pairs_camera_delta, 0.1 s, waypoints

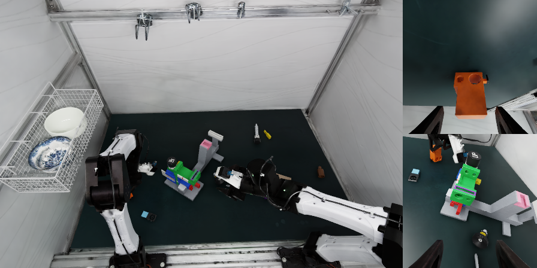R 79 170 774, -73 0 69, 34 -87 36, 63. L -308 212 878, -30 82 49, 52 57 -64, 65. Camera 875, -1 -64 -77

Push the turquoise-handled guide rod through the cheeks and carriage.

R: position x=-1 y=-1 z=+0 rotation rx=-0.3 ry=-0.2 rz=-0.2 grip=+1 | L: position x=+21 y=-29 z=-11 rotation rx=+0.0 ry=-0.7 rz=-0.3 grip=+1
